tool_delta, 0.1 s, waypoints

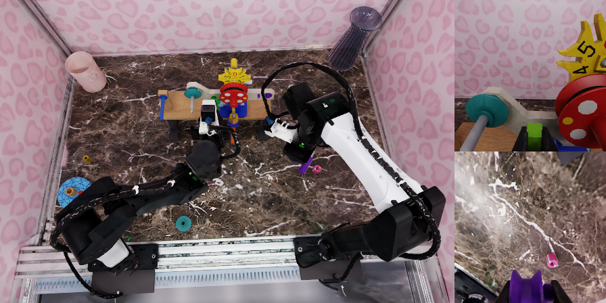R 195 725 262, 0 100 0, 55 0 84, 35. L -43 647 371, 0 -2 100, 100 0 0, 12. Camera 879, 0 94 34, 100 0 0

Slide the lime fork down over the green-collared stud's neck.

R500500500500500499486 L492502502500498503488
